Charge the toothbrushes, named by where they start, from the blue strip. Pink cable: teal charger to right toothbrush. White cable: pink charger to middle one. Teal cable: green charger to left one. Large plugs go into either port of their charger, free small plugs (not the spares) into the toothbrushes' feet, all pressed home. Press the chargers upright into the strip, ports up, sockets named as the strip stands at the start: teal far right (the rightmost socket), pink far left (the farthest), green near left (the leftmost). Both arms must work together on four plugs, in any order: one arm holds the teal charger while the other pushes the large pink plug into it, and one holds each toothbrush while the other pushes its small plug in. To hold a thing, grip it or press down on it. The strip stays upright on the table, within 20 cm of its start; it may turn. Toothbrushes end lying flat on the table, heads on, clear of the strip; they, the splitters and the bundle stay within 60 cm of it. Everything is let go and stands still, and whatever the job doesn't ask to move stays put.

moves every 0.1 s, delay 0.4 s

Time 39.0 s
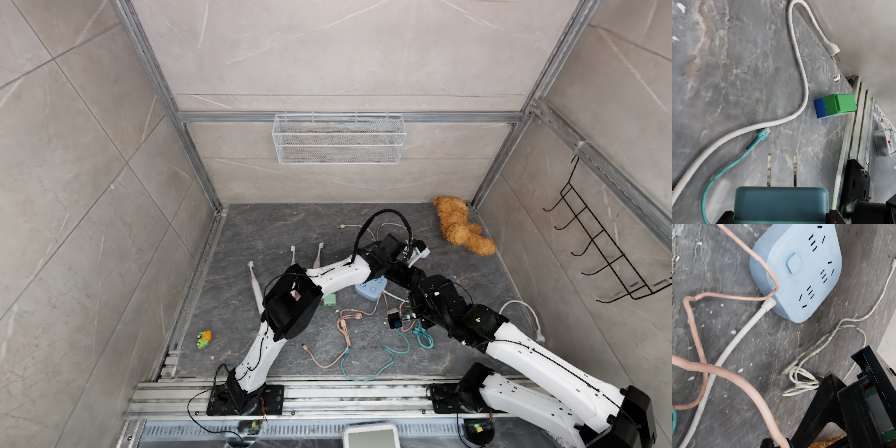C549 R557689341476573564471432567004 L571689350585551485532430436040

R526502507503511490497 L489513486492503506490
R529503507503512489497 L488514485491503507490
R532503508503513488497 L487516483490503508490
R534503508504514487497 L486517482489504508490
R537503509504515486497 L485518480489504508490
R540503510504517485497 L484519479488504509490
R543503510504518484497 L483520478487505510490
R542503510504518484497 L483520478487505509490
R542503510504518484497 L483520478487505509490
R542503510504517484497 L483520478487505509490
R542503509504517484497 L483520478487505509490
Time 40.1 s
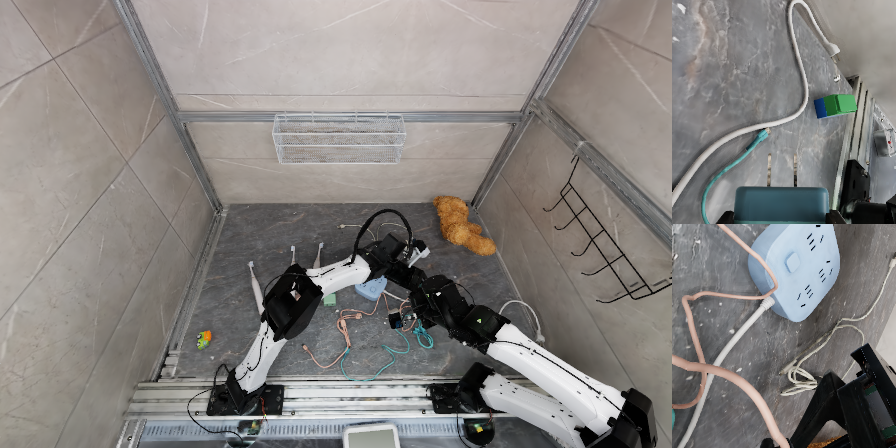C549 R557689341476573564471431566004 L571689350585551486532430436040

R538503509504516485497 L483520479488504509490
R538503509504516486497 L483520479487504510490
R538503509504516486497 L483520479487504510490
R538502509504516486497 L483519479487504509490
R538503509504517486497 L483520479487504510490
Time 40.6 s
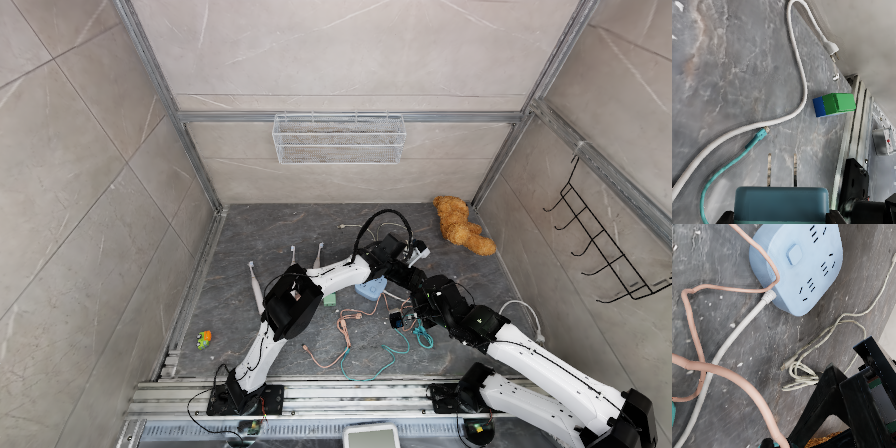C549 R559689341477573565470432567004 L571689349584551485531430436040

R538503508504517486497 L483521479487504510490
R539503508504517486497 L483521479487504510490
R539503509504517486497 L483520479487504510490
R528502506503512490497 L483521479487504510490
R517501504502508494497 L483521479487504510490
R507500502501504498497 L483521479487504510490
R498499500500500501497 L483520479487504509490
R499498501 L489513486492503506490
R501497503 L494506493496502503490
R503496505502502499514 L501498500501500499490
R503495505503502499514 L505493506504498497490
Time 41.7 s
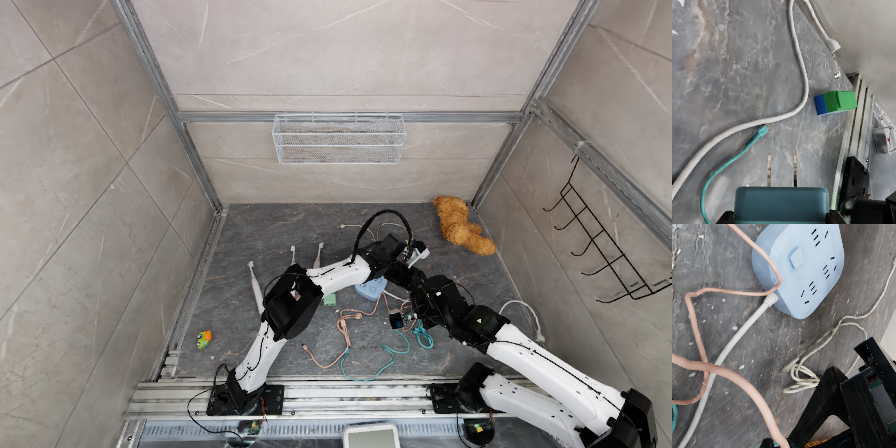C549 R558690341476573564470432567004 L571690349584552484532429437040

R507485495503502499511 L497495509499494500490
R509473486503502500500 L489497510492490504490
R509477491498502506500 L479500513483484509490
R507487499493501511500 L471500515476479512490
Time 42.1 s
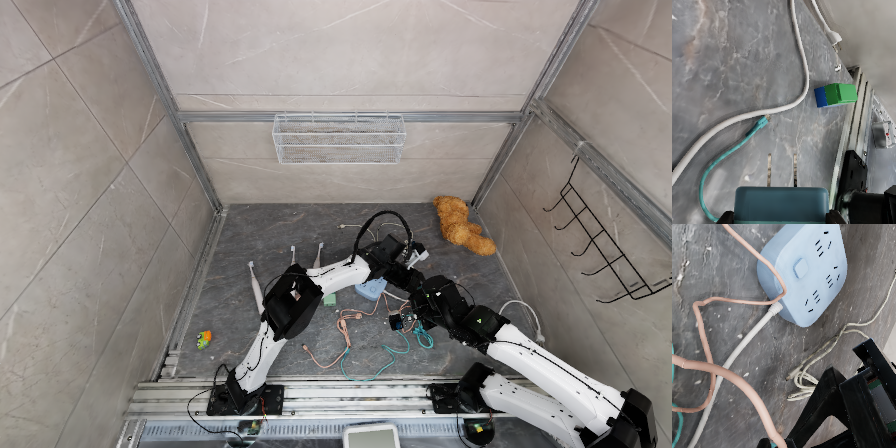C549 R557690340475574562470433568006 L570691348583553482532428438041

R505501509486500519500 L465498517471475515490
R501505511482497526500 L463496518469473516490
R492504511480493532500 L464490517470473516490
R485500510481490535500 L465486517470473516490
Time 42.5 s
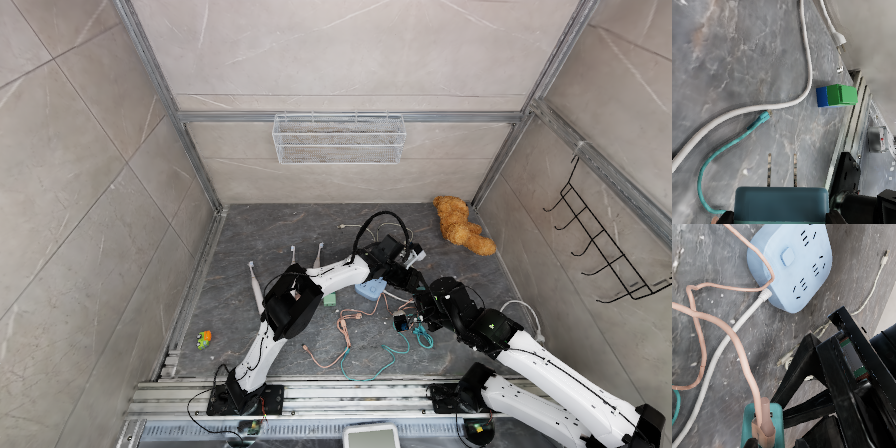C549 R561685338475571565474430566017 L568693348582555482539424448041

R481494509483489538500 L467483518471472516490
R482492509484490539500 L468483519471472516490
R483489509485491540500 L467489517470472516490
R485489510485492540500 L466495516468473518490
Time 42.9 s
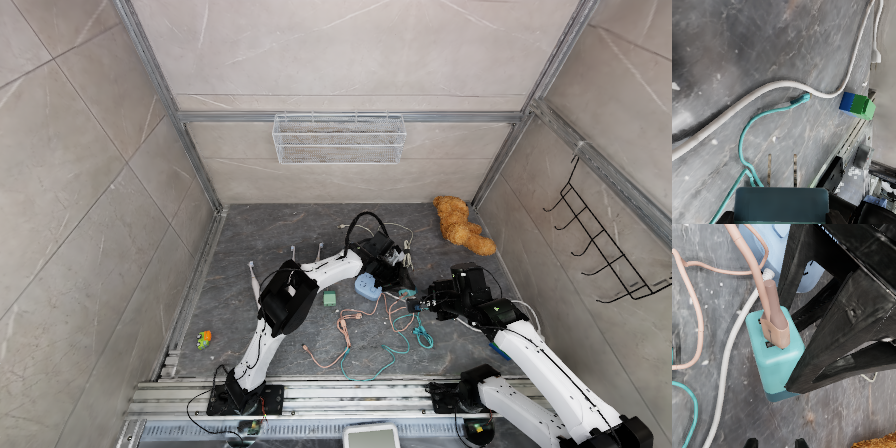C549 R568689344465577554495441580017 L558698352575563480561422486041

R486489510484493540500 L466502515466473519490
R488488511484494540500 L467507514465473519490
R491488512483495540500 L467513512463474520490
R493488512482496541500 L468515510462474520490
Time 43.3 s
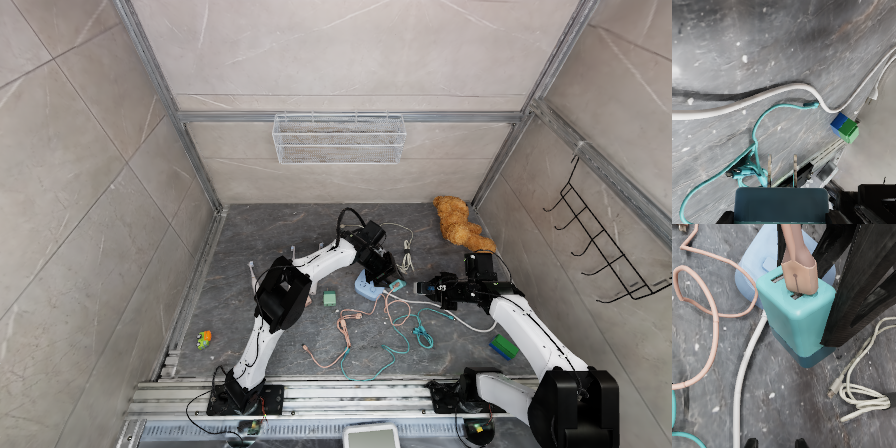C549 R568693349440570539511459590017 L550695357571567479570433524041

R494488509484496535500 L473515512462474520490
R494487505487497529500 L477515512461474520490
R493484499492498521500 L486515511469479516490
R494484496494499515500 L494516507476485513490
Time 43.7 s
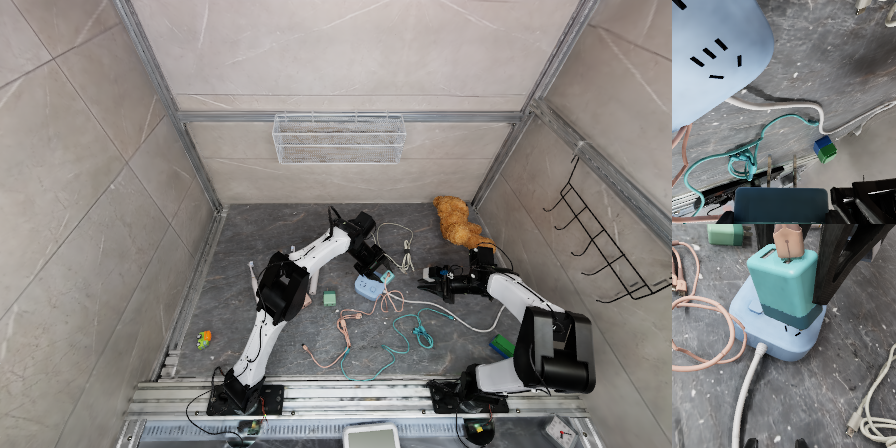C549 R568695356419551528521480596017 L542696363566570474569457559041

R495486495495499511500 L494510499483491510490
R495489496494499509500 L494503496488494507490
R496491497494500508500 L492499493491496506490
R496492497494500507500 L492498494494497504490
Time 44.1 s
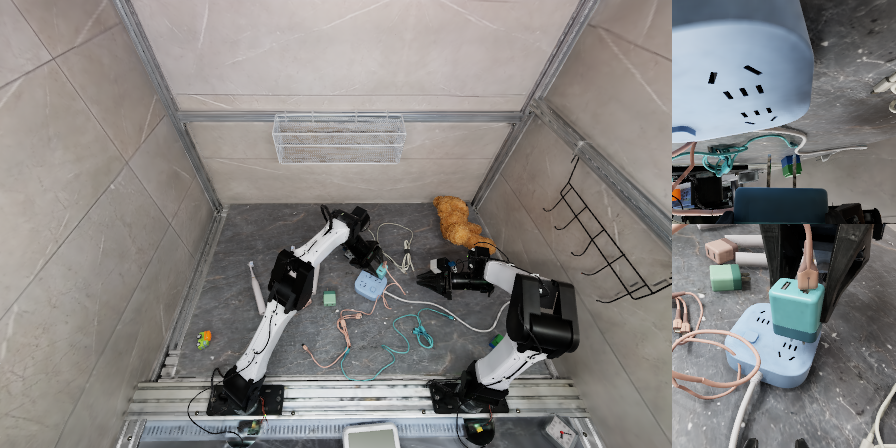C549 R568695359409535522521493597017 L539702371563571468557485581041

R497494497494500506500 L493498497496497503490
R498496497495500504500 L494500497496498503490
R498498498497500503500 L494498498497498503490
R499499498 L495497499
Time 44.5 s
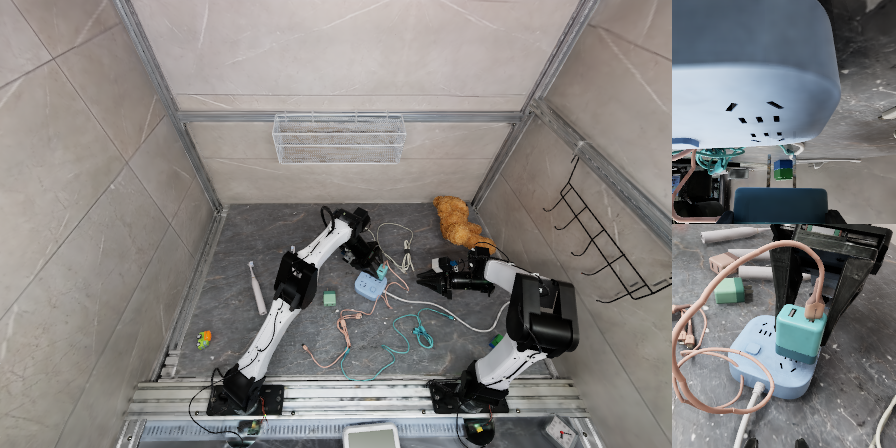C549 R567693359408531522521494598017 L539704371562570464554495584041

L497497501
L498497502
L499497502
L499497502
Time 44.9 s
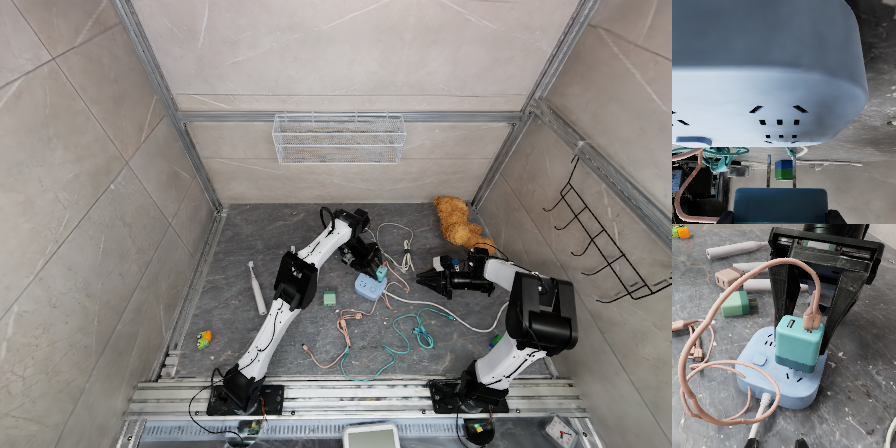C549 R567692358406528521521499598017 L539704370561570463553500585041

L500497502
L500497502
L500498501
hold
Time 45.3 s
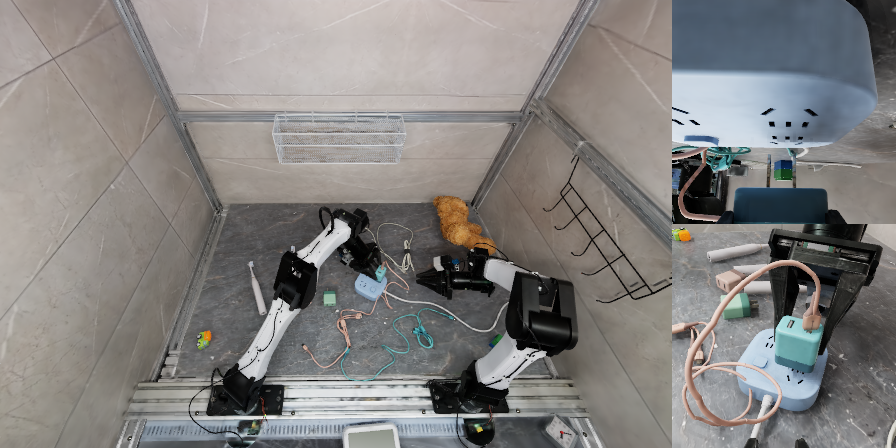C549 R567692358406527521521499598017 L538704370560570462552501585041

hold
hold
L498503501
L496506503
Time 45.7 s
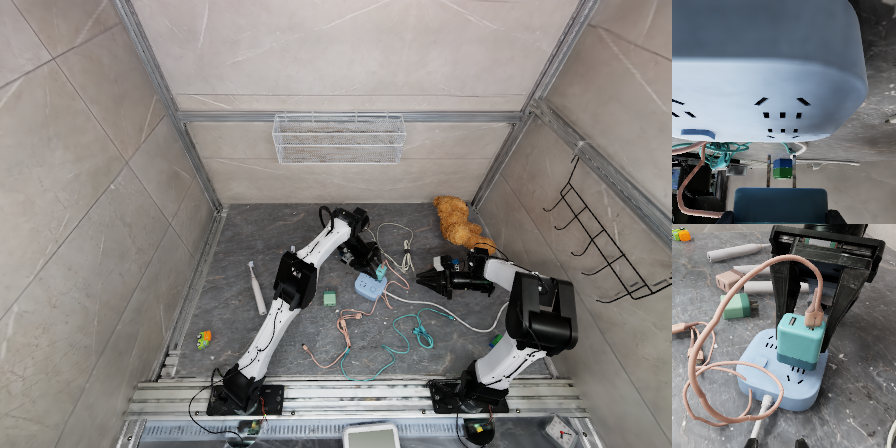C549 R567692358406527521521499598017 L538703370561570463552500585041

L496506503
L497505502
L499507501
L501509500
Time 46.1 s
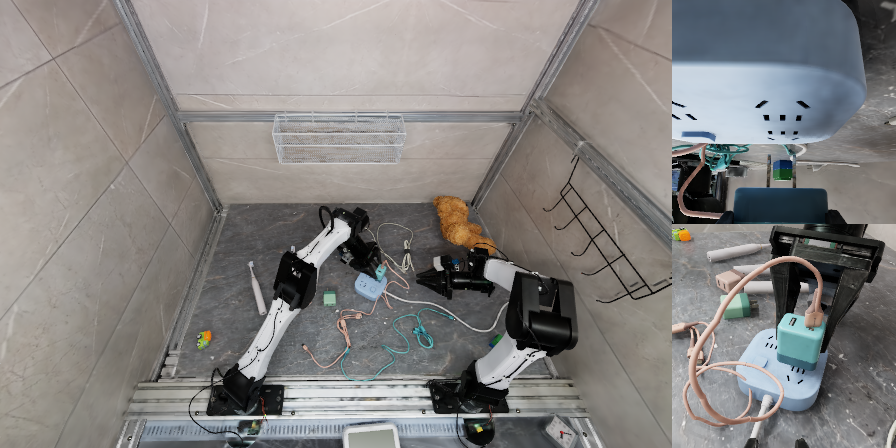C549 R567692358406527521521499598017 L538704370560571463552500585041

L501511500
L501511500
L502511501
L501510501
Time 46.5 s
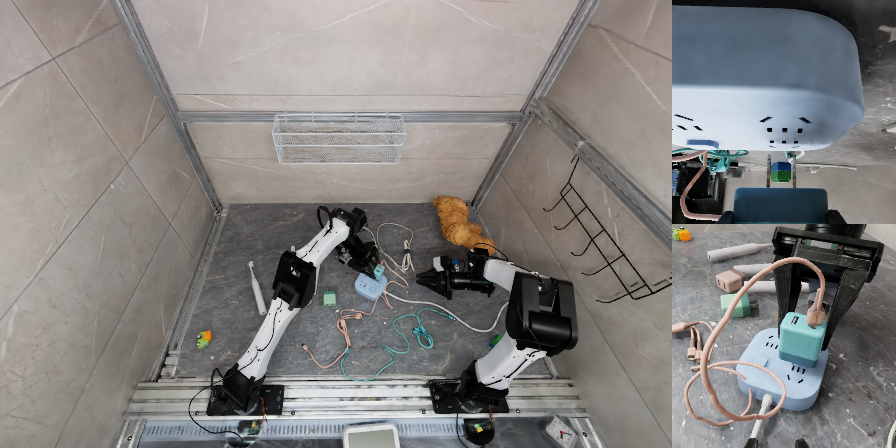C549 R566692358406527521521499598017 L537704371560571463551501586041

L501506501
L501504501
L501503500
L501503500
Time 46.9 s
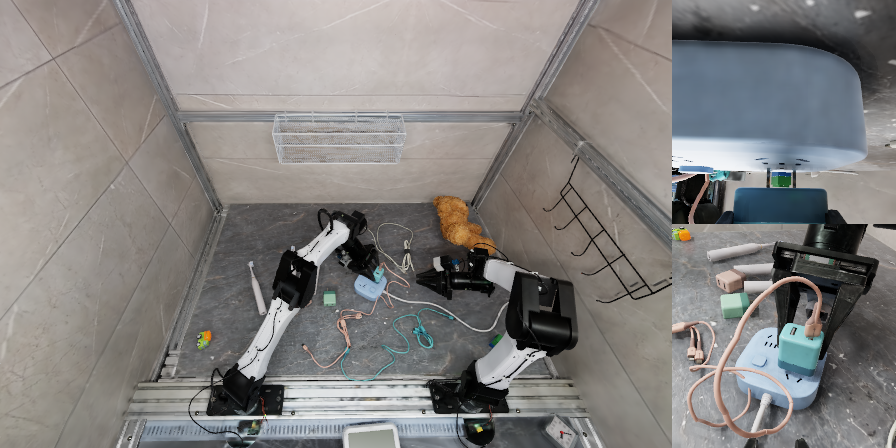C549 R566692358406527521521499598017 L537708371560570463551502586041

L501503501
L501503501
L501503500
L501503501
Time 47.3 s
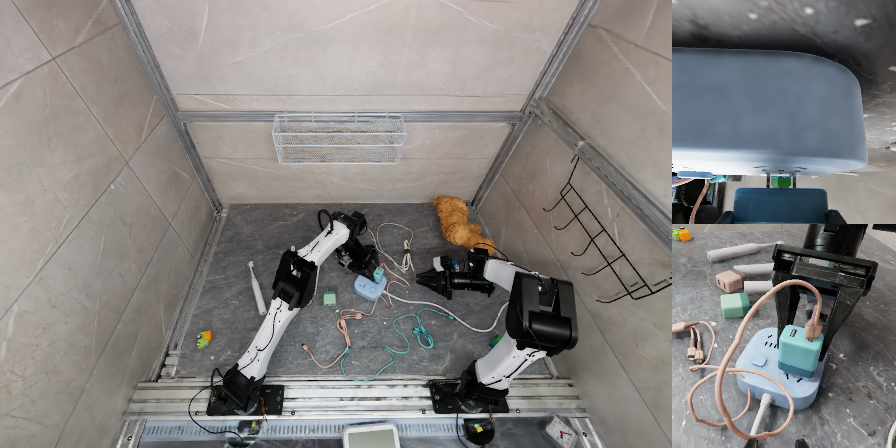C549 R566692358406527521521499598017 L537708371560570463551502586041

L501503501
L501503501
L501503501
L501503501
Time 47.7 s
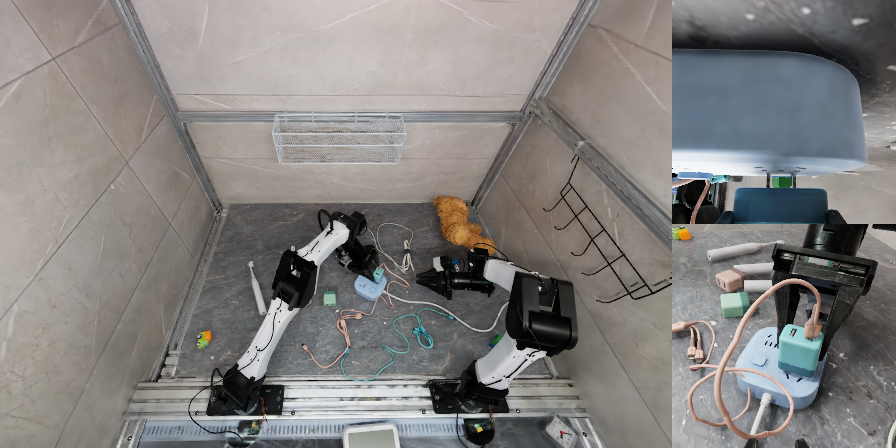C549 R567692358406527521521499598017 L537708371561570463551501586041

L501503501
L500503501
L500502500
L500502500
L500502500
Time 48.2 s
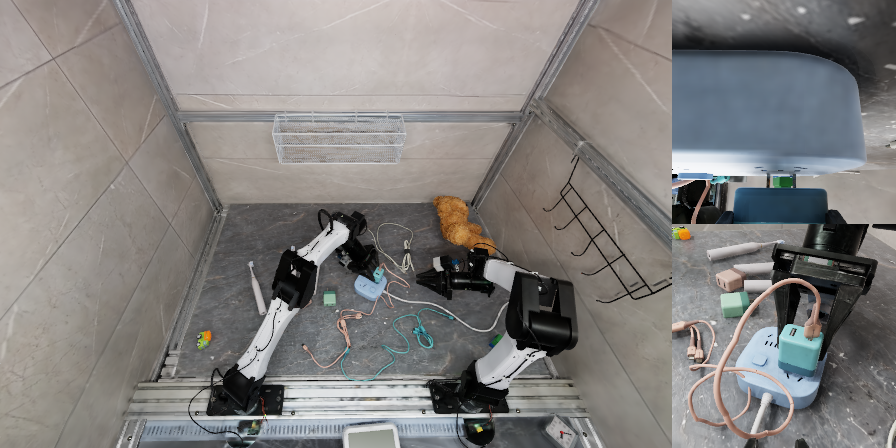C549 R567692358406528521521499598017 L537708371561570463552500586041

L499502500
L499502500
L499502500
L499502499
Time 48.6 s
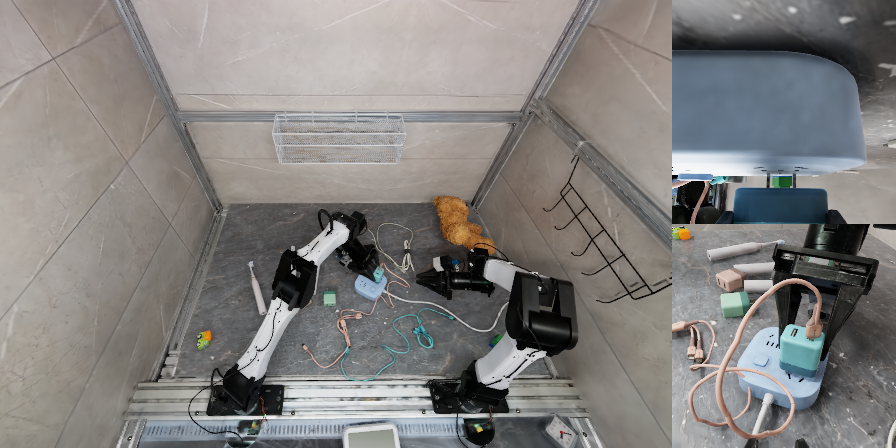C549 R567692358406528521521499598017 L537708371561570463552500586041

L500502499
L500502499
L499502500
L499502500
L499505500500499502490
L498509499
L496513500499499504490
L494517500499499506490
L491523500499499508490
L488530500499499511490
L488530500499499511490
L486534500499499512490
L484538500498499514490
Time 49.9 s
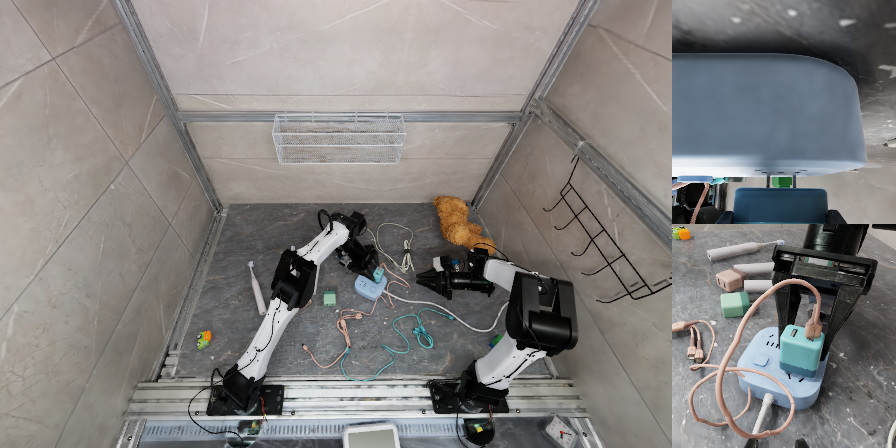C549 R567692358406528521521499598017 L537709371561570464552499586041

L483541500498499515490
L483541499498499515490
L482543499498499516490
L481546499498499517490
L479548498498499518490
L478551498498499519490
L477552498498499520490
L478549497498499518490
L478548498498499518490
L478549498498499518490
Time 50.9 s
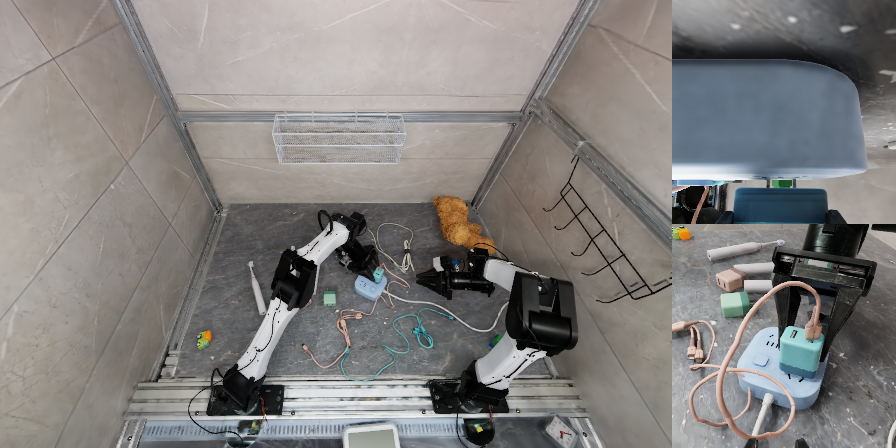C549 R567692358406528521521499598017 L537709371561570464552499586041

L478549498498500518490
L478549498498500518490
L478549497498500518490
L479549497498500518490
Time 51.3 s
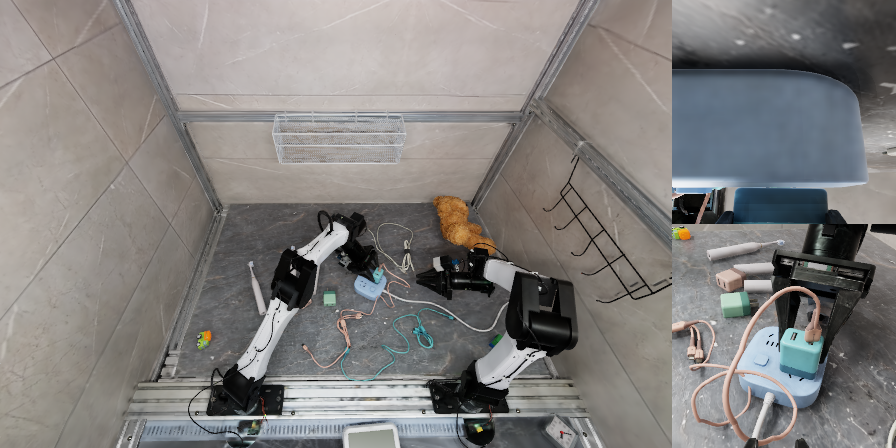C549 R567692358406528521521499598017 L537710371561571464551499586041

L479549497498500518490
L484535498498500514490
L490522499498500509490
L495509499499500504490
L501496499499500499490
L501497499
L500498499
L500498500499500500518
L500498500500500500518
L500498499500500500517
L501497498
L501497498
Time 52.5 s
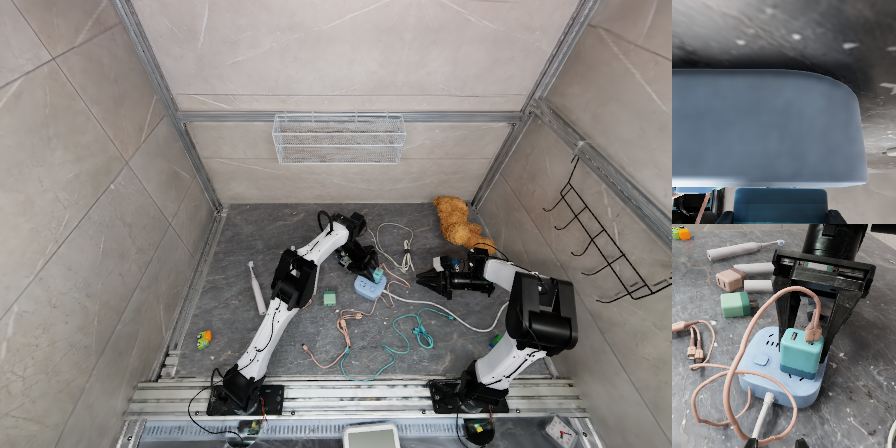C549 R567692358406528521521499598017 L537710371561571464551500586041

L501497498
L496491500
L491485503
L485477507
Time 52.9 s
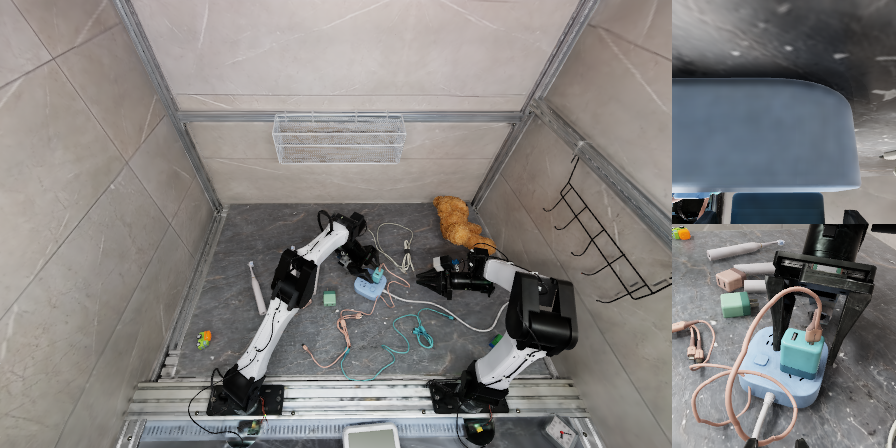C549 R567692358406528521521499598017 L536710372560572465551499586057

L479473511
L469481504500500504500
L462491494501501508500
L456497481509504518500
L454486479521506523500
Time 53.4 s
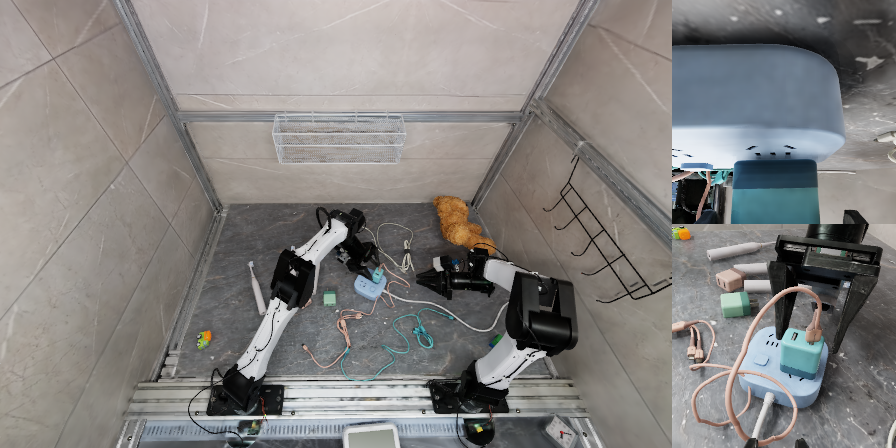C549 R567692358406528521521499598017 L535705374561572467551496586058

L454476483531508526500
L457475488537509527500
L460484489537510529492
L458495489536509531492
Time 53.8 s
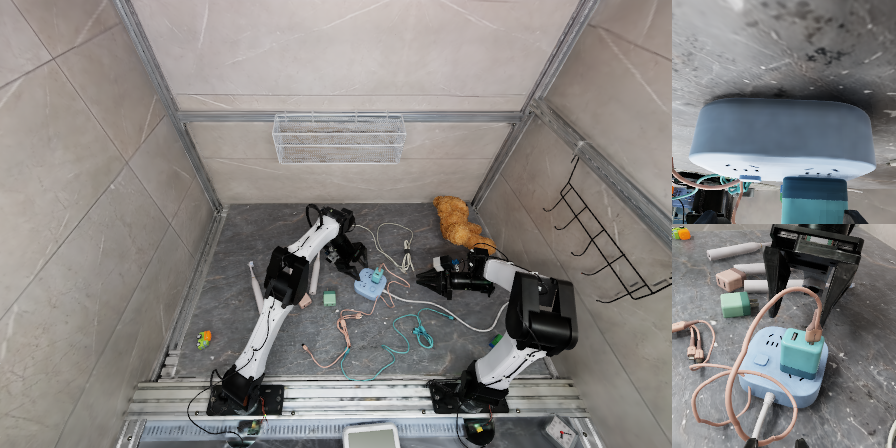C549 R567692358406528521521499598017 L523707371551578465552505585058

L457498491536508532495
L455496493537507532500
L457491496538506532500
L458488497539505531500
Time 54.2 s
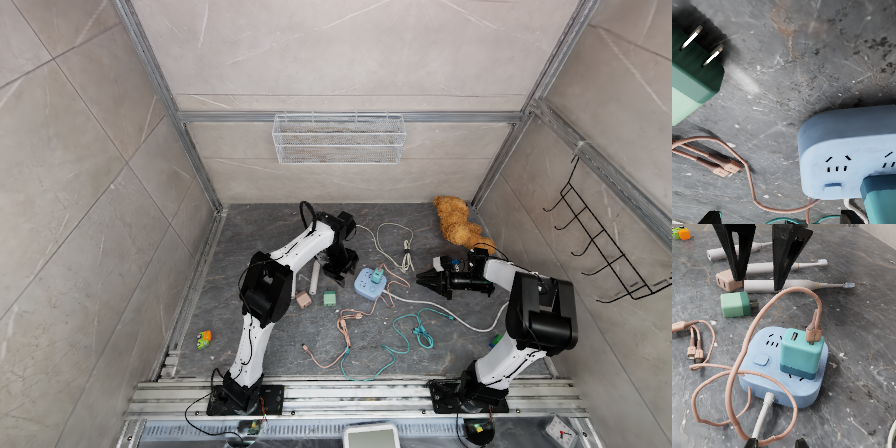C549 R567692358406528521521499598017 L510701361525596486561496579052

L459489497539505531500
L459489496539504530500
L461490496539504530500
L463490497540504529500
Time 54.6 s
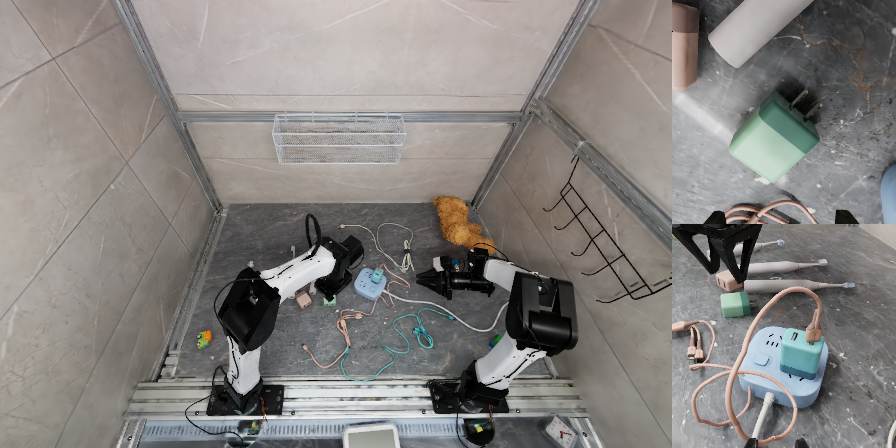C549 R567692358406528521521499598017 L499703352497600509571496571050

L471492502534503523500
L479494506528501515500
L489490511521500507500
L494489510515499503500
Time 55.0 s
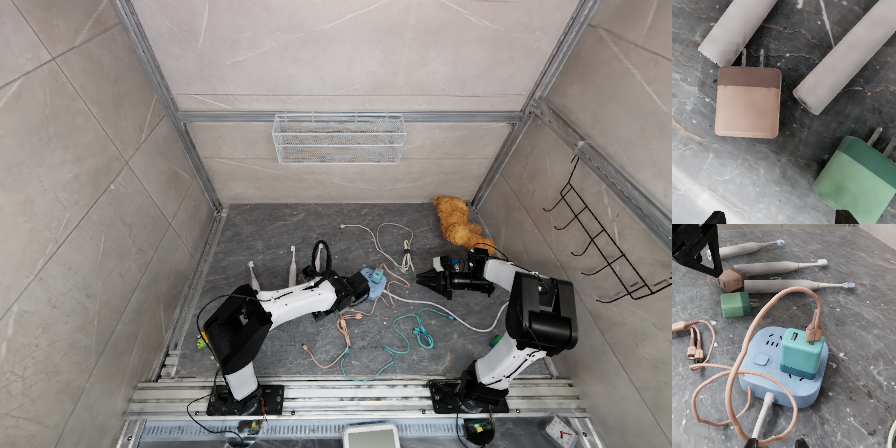C549 R567692358406528521521499598017 L487706344466584542580502560050

L496490509511499502500
L497492506508499502500
L497493505507500502500
L497494504506500502500
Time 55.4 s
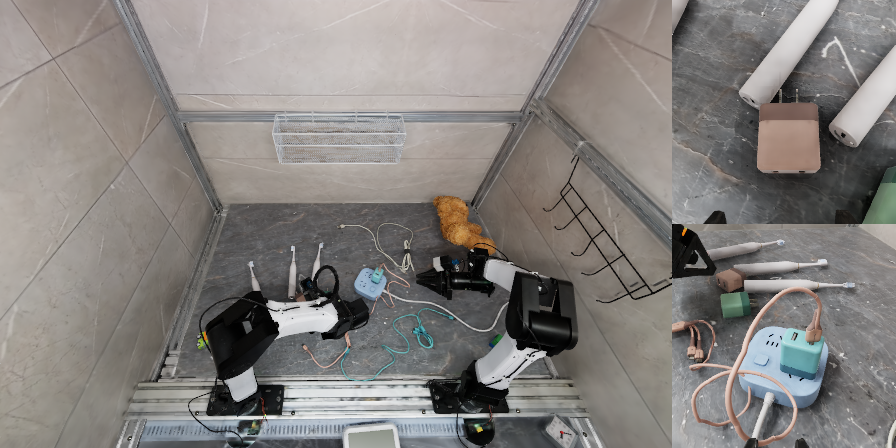C549 R567692358406528521521499598017 L481707342456568559581503558050

L497495503505500502500
L498496502503500501500
L499497501
hold
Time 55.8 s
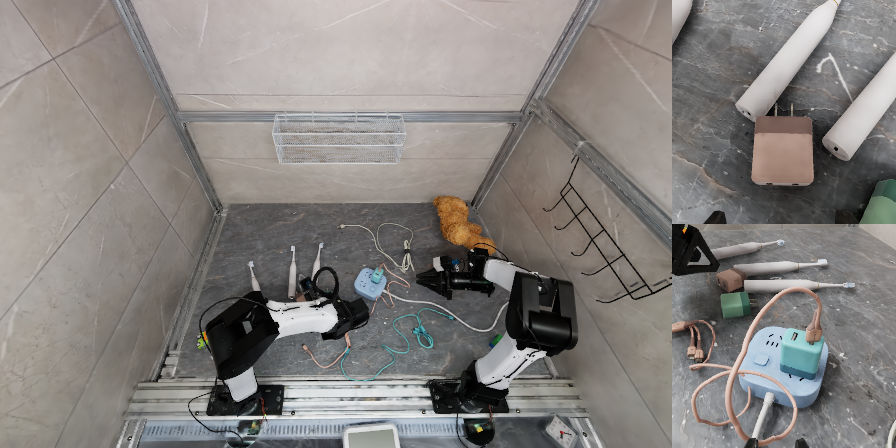C549 R567692358406528521521499598017 L481706344455565561581500559050

hold
hold
hold
L496509506
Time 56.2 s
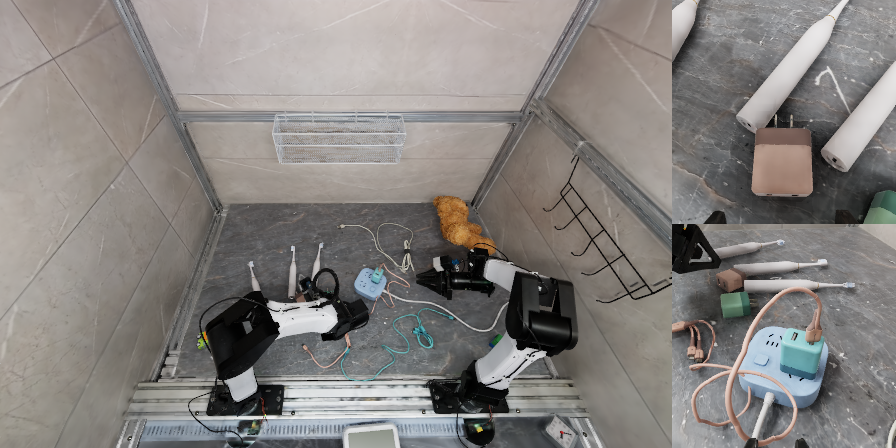C549 R567692358406528521521499598017 L480705344454562564581499559050

L492516511
L491520515
L493518517
L498514515
L500514512
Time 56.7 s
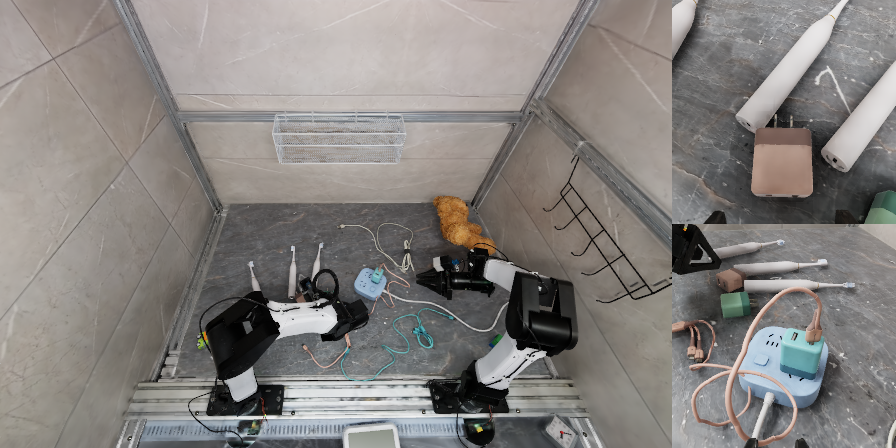C549 R567692358406528521521499598017 L480706345454561564581499559050

L500514509
L499513508
L498513507
L497512507
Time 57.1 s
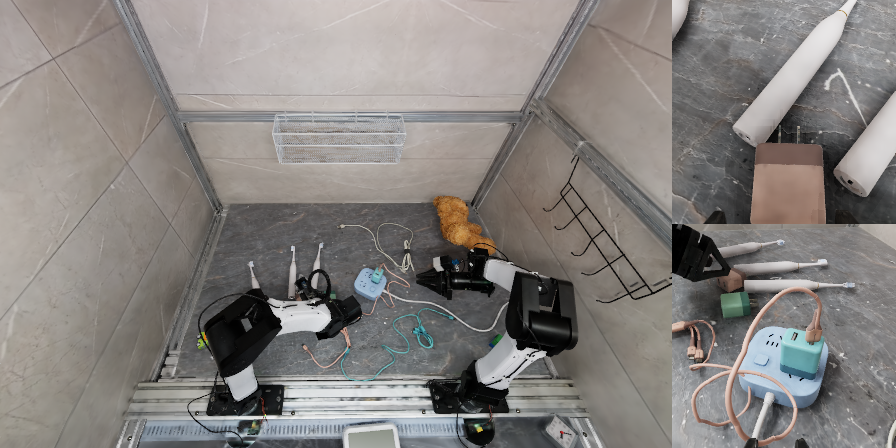C549 R567692358406528521521499598017 L477711348455562564581498559050

L497512507
L497511506
L498509505
L499507504
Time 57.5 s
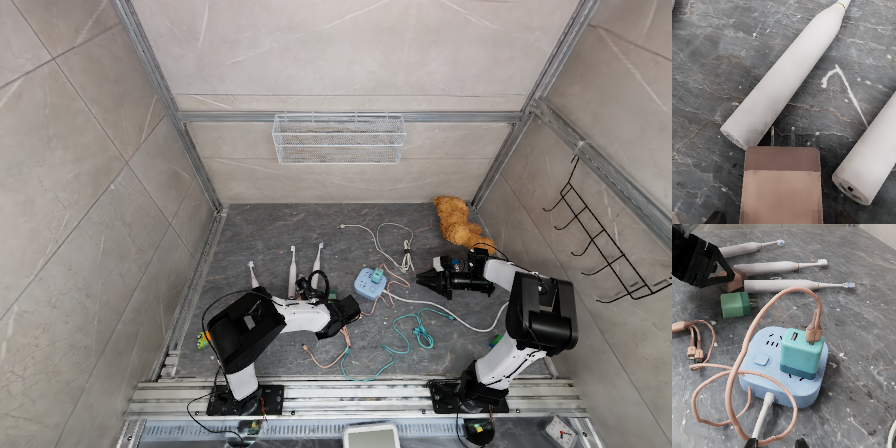C549 R567692358406528521521499598017 L477714350455562565581497558050

L499505503
L498505503
L498505502
L498505502
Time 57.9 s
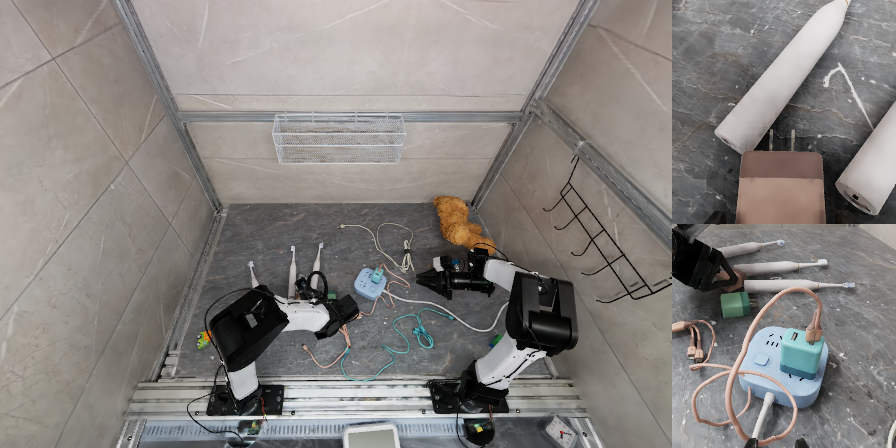C549 R567692358406528521521499598017 L476716350455561565581497558050

L498504501
L499502501
hold
hold
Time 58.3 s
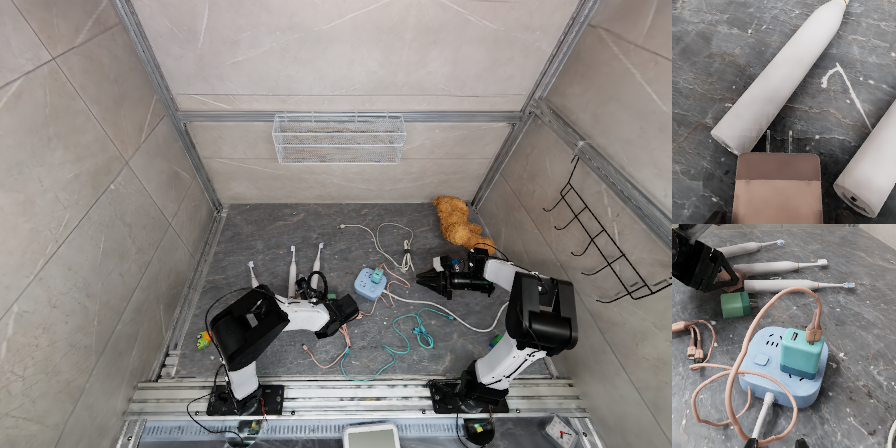C549 R567692358406528521521499598017 L476716351456561565581497558050

hold
hold
L501501500500500500460
L501501500500500500460
